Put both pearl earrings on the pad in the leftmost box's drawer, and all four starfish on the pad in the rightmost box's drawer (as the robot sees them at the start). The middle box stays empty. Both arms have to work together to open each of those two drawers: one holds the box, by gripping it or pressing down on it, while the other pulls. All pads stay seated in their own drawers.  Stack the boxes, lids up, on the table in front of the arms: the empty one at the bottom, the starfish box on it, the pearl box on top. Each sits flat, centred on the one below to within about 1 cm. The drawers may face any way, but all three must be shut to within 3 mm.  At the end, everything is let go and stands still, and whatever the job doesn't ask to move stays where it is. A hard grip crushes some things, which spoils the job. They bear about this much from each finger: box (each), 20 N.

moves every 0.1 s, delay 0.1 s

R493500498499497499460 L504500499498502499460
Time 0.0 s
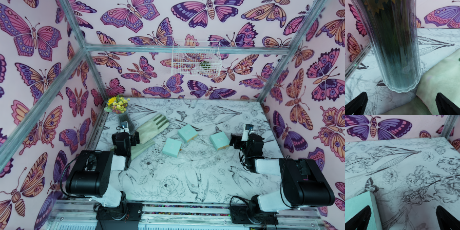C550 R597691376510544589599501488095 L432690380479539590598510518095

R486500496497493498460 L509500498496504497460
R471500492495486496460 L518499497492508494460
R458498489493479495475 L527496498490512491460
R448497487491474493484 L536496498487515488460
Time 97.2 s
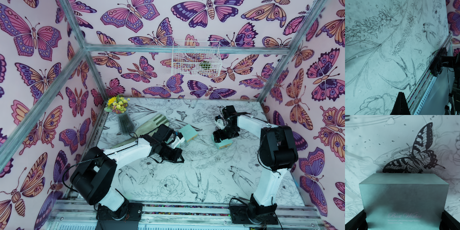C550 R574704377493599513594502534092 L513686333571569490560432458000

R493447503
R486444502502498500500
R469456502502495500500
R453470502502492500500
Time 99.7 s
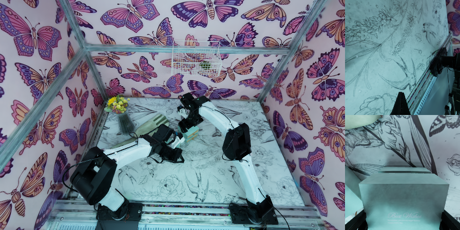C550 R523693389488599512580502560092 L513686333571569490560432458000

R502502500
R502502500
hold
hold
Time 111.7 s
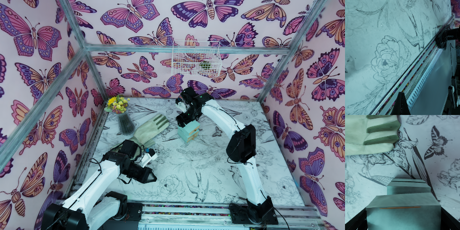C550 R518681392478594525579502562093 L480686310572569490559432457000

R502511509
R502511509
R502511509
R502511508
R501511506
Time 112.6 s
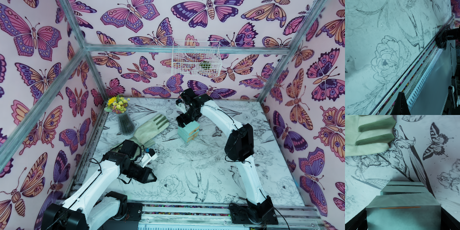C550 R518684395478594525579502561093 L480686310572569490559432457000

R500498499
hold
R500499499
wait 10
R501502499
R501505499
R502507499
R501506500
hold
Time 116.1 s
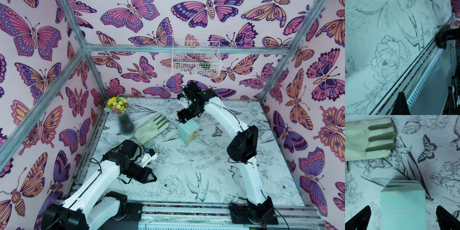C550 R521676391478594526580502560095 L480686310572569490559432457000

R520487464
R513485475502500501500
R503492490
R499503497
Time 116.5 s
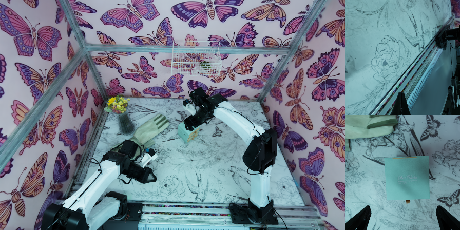C550 R528670379478594526580502561095 L480686310572569490559432457000

R497507500
R497507500
R497506500
R497506499
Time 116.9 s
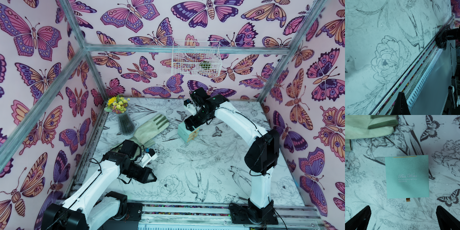C550 R528670380478594527580501560095 L480686310572569490559432457000

R498506500
R499506500
R499506500
R499506500
R499506500
R499505500
R499504500
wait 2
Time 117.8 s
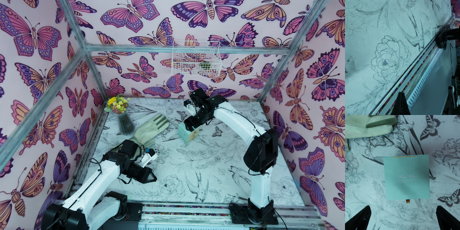C550 R528672380479594526580502560095 L480686310572569490559432457000

hold
hold
hold
hold
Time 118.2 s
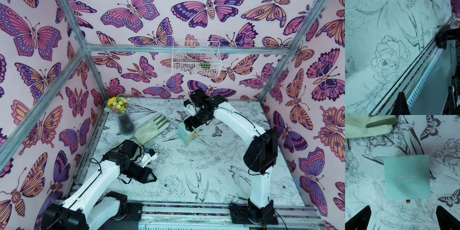C550 R528672380479594526580502560095 L480686310572569490559432457000

hold
hold
hold
hold
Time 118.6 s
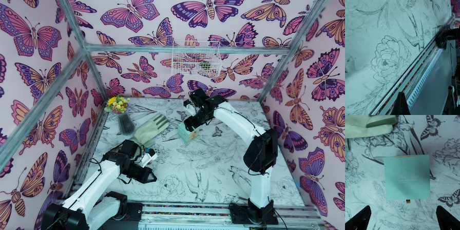C550 R528672380479594526580502560095 L480686310572569490559432457000

hold
hold
hold
hold
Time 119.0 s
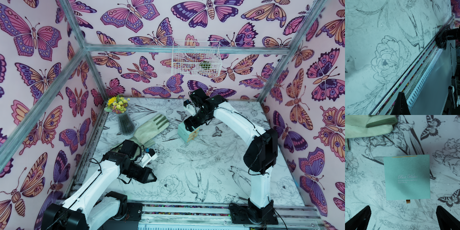C550 R528672380479594526580502560095 L480686310572569490559432457000

done
